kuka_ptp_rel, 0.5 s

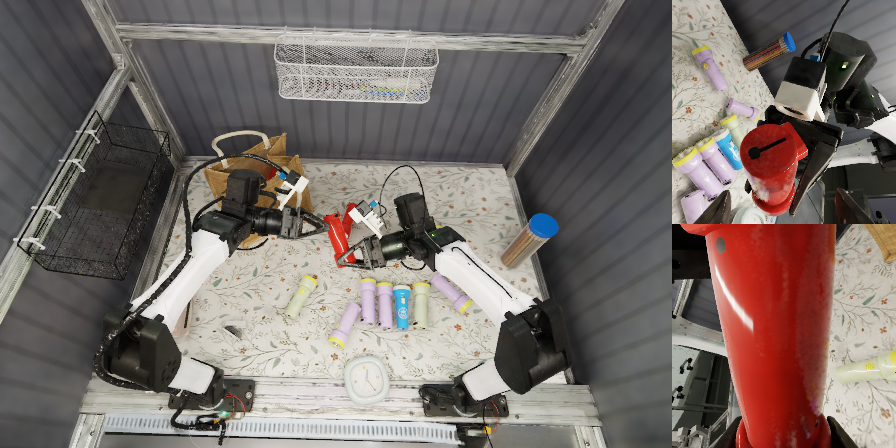R joints 25 90 67 -26 -66 11, 260 -9 239, -16 94 -30, 57 -16 -81, 46. L joints -18 87 73 -24 65 -28, 308 47 293, 4 -96 -26, -45 -25 86, 61. Camera -98 6 968, 53 1 -85, 2 -100 0

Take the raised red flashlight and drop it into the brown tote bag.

R: PTP_REL {A1 -0.14, A2 0.00, A3 -0.17, A4 -0.07, A5 0.33, A6 -0.06}
R: GRIP(0.8)
L: PTP_REL {A1 -3.96, A2 1.97, A3 -0.56, A4 6.16, A5 -3.46, A6 -4.30}
L: GRIP(44.9)
